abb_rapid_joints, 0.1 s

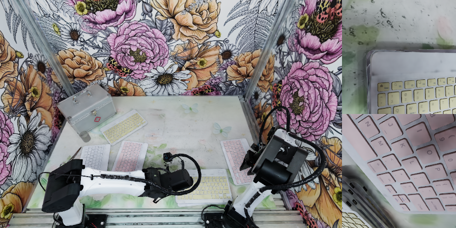R joints -39 103 67 -76 -15 -19, 199 -410 65, -13 42 -90, -41 -85 -34, 39. L joints -78 103 69 -28 -23 -77, 152 -95 91, 48 -34 -81, -2 -93 37, 41. Camera -147 -66 877, 65 0 -76, -1 -100 0
T_ROB_R: MoveAbsJ [-38.9,102.6,67.1,-76.5,-14.7,-19.5], vmax, fine, tool0;
T_ROB_R: g_MoveTo 39.2;
T_ROB_L: MoveAbsJ [-77.8,102.7,69.0,-28.3,-23.4,-76.7], vmax, fine, tool0;
T_ROB_L: g_MoveTo 41.2;

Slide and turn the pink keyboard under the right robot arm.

T_ROB_R: MoveAbsJ [-39.4,105.6,68.2,-78.2,-14.5,-17.3], vmax, fine, tool0;
T_ROB_R: g_MoveTo 39.7;
T_ROB_L: g_MoveTo 40.4;
